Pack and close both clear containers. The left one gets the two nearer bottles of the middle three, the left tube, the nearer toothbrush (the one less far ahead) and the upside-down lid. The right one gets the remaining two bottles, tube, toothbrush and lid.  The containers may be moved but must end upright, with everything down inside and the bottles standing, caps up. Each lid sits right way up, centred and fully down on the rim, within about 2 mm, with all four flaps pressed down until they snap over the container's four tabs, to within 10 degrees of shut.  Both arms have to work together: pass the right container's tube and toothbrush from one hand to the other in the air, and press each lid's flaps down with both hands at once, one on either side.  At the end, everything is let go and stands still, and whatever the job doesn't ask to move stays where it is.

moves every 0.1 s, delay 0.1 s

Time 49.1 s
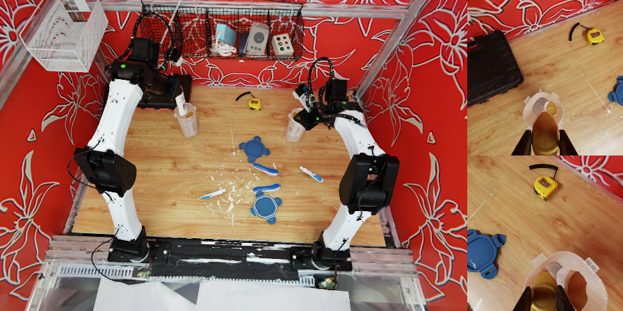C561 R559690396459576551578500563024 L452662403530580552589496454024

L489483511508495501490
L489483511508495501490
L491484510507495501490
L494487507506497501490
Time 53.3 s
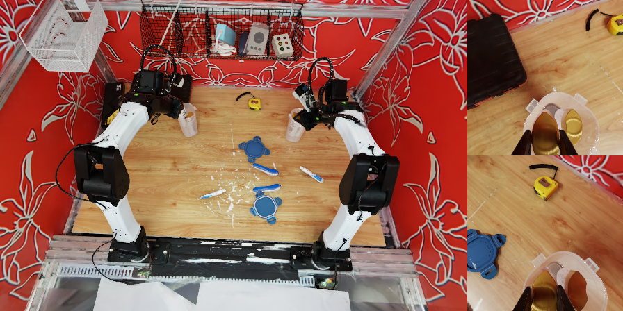C561 R559690396459576551578500563024 L449687406529576559590499456024

L498510501
L498508501
L499508501
L501507500
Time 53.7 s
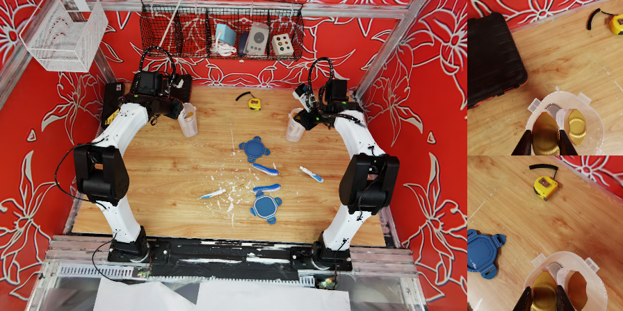C561 R559690396459576551578500563024 L449688406529575559590499457024

L501506501
L501506501
L501506500
L501506500
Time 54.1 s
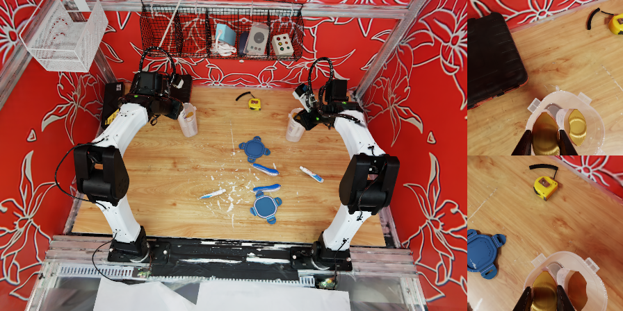C561 R559690396459576551578500563024 L449688406529575559590499456024

L500506500
L500504501
L500504501
L500504500
